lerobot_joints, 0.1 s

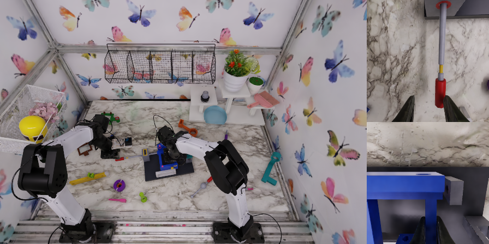R joints 43 115 81 -43 8 30, 323 -38 52, 25 6 -97, 20 -98 -1, 12. L joints -3 102 68 -50 14 75, 329 247 74, 10 -25 -96, -98 -19 -5, 41. Camera -125 -75 881, 63 -1 -77, 0 -100 1
{"right_j1.pos": 42.5, "right_j2.pos": 114.8, "right_j3.pos": 81.1, "right_j4.pos": -43.4, "right_j5.pos": 7.8, "right_j6.pos": 29.7, "right_grip.pos": 13, "left_j1.pos": -3.0, "left_j2.pos": 101.5, "left_j3.pos": 68.1, "left_j4.pos": -49.7, "left_j5.pos": 14.2, "left_j6.pos": 74.6, "left_grip.pos": 43}

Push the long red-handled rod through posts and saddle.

{"right_j1.pos": 42.5, "right_j2.pos": 114.8, "right_j3.pos": 81.1, "right_j4.pos": -43.4, "right_j5.pos": 7.8, "right_j6.pos": 29.7, "right_grip.pos": 0, "left_j1.pos": -3.9, "left_j2.pos": 103.5, "left_j3.pos": 66.4, "left_j4.pos": -48.3, "left_j5.pos": 14.3, "left_j6.pos": 74.2, "left_grip.pos": 43}
